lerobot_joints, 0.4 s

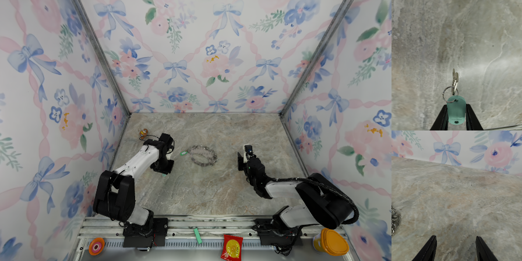R joints 32 83 17 44 27 4, 338 -187 103, 94 5 -33, 9 -99 11, 47. L joints -17 85 59 -61 -1 -2, 243 238 86, 3 0 -100, -25 -97 -1, 19. Camera -123 75 886, 63 0 -78, 0 -100 0
{"right_j1.pos": 31.8, "right_j2.pos": 82.6, "right_j3.pos": 16.9, "right_j4.pos": 44.5, "right_j5.pos": 26.8, "right_j6.pos": 3.9, "right_grip.pos": 51, "left_j1.pos": -17.3, "left_j2.pos": 85.0, "left_j3.pos": 58.7, "left_j4.pos": -61.2, "left_j5.pos": -0.8, "left_j6.pos": -2.2, "left_grip.pos": 21}

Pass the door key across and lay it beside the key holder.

{"right_j1.pos": 59.0, "right_j2.pos": 89.1, "right_j3.pos": 26.8, "right_j4.pos": 39.7, "right_j5.pos": 53.1, "right_j6.pos": 8.8, "right_grip.pos": 50, "left_j1.pos": -26.8, "left_j2.pos": 98.6, "left_j3.pos": 83.1, "left_j4.pos": -71.5, "left_j5.pos": 4.4, "left_j6.pos": -23.4, "left_grip.pos": 0}
